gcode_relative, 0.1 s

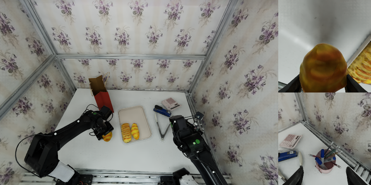R 227 -361 278, 62 -63 -46, -71 -71 0, 70. L 254 146 87, 5 -11 -99, 64 -76 12, 62. Camera -87 -67 873, 68 0 -73, 1 -100 1

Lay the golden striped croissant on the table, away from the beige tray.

T1 G91 G1 X0.0 Y0.0 Z0.0 A0.0 B0.0 C0.0 S70.0
T2 G91 G1 X-1.8 Y7.6 Z-3.4 A0.2 B-0.1 C-0.1 S56.7
